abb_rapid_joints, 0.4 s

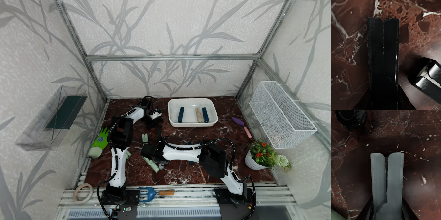R joints 69 127 94 -52 20 73, 211 82 19, 34 -3 -94, -9 -100 0, 35. L joints -13 128 96 -42 12 37, 462 160 14, 19 -26 -95, -79 -62 1, 32. Camera -121 61 882, 64 0 -77, -1 -100 -1
T_ROB_R: MoveAbsJ [68.7,127.1,94.5,-51.6,19.5,72.8], vmax, fine, tool0;
T_ROB_R: g_MoveTo 35.1;
T_ROB_L: MoveAbsJ [-13.1,128.3,96.0,-42.3,12.1,36.8], vmax, fine, tool0;
T_ROB_L: g_MoveTo 32.4;

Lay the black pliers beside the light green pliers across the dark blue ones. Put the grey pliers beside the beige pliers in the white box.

T_ROB_R: g_MoveTo 25.0;
T_ROB_L: g_MoveTo 25.4;
